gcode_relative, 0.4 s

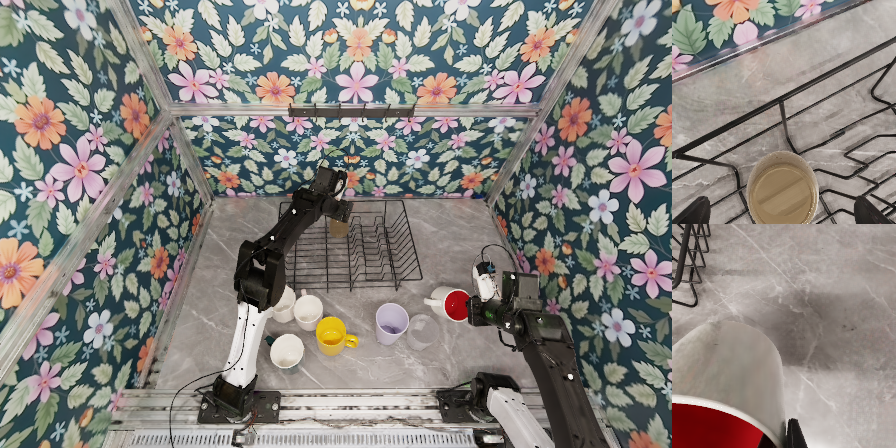R 213 -297 153, 57 12 -81, 9 -99 -9, 6. L 557 52 154, 57 -32 -75, -46 -89 3, 81. Camera -122 65 899, 63 -1 -77, 0 -100 0

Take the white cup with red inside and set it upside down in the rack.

T1 G91 G1 X24.0 Y74.2 Z35.3 A6.6 B-15.4 C15.3 S0.0
T2 G91 G1 X-61.5 Y-2.6 Z26.4 A-20.0 B16.3 C7.6 S95.6
